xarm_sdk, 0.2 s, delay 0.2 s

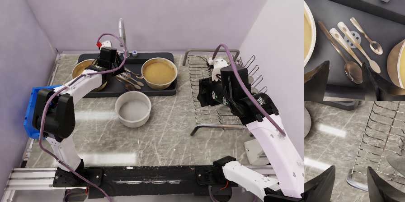R 257 -218 278, 73 21 -65, 27 -96 -1, 50. L 499 164 153, 81 2 -58, 20 -95 24, 50. Camera -121 9 860, 51 -3 -86, -2 -100 2
right.set_servo_cartesian([257.1, -217.6, 278.0, -179.2, -49.7, 15.3])
right.set_gripper_position(508)
left.set_servo_cartesian([499.4, 163.7, 152.7, 157.8, -51.1, 29.4])
left.set_gripper_position(506)

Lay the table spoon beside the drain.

right.set_servo_cartesian([257.0, -217.5, 277.9, -179.2, -49.7, 15.3])
right.set_gripper_position(515)
left.set_servo_cartesian([469.9, 188.4, 165.5, 172.3, -51.8, 13.3])
left.set_gripper_position(510)
